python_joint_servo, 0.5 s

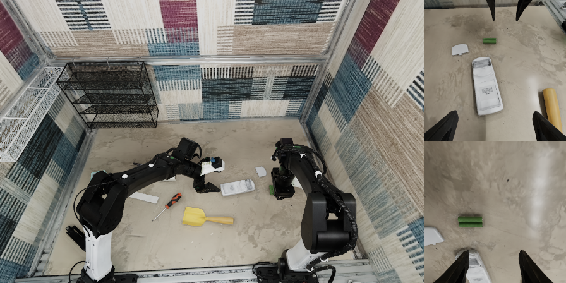R joints -2 90 67 -65 1 92, 278 -321 89, 0 -1 -100, -100 8 -1, 56. L joints -37 117 85 -22 44 43, 326 -86 111, -8 -81 -58, -100 9 1, 83. Camera -113 -54 891, 63 -2 -78, -5 -100 -1
right.servo_j([-0.042, 1.579, 1.178, -1.139, 0.012, 1.599])
right.gripper.move(0.056)
left.servo_j([-0.648, 2.035, 1.482, -0.378, 0.761, 0.753])
left.gripper.move(0.083)

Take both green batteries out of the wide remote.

left.servo_j([-0.648, 2.026, 1.458, -0.355, 0.767, 0.758])
left.gripper.move(0.085)
